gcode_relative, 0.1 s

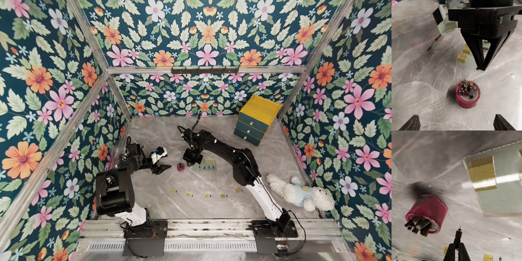R 310 108 60, -19 33 -92, -37 -90 -25, 3. L 312 226 107, 34 -81 -47, -92 -39 0, 69. Camera -113 62 906, 63 0 -78, 0 -100 -1

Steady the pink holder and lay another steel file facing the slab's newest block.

T1 G91 G1 X-1.0 Y-2.5 Z-0.7 A-1.6 B-2.8 C1.7 S0.0
T2 G91 G1 X-1.0 Y7.3 Z3.2 A1.3 B0.9 C3.7 S69.7
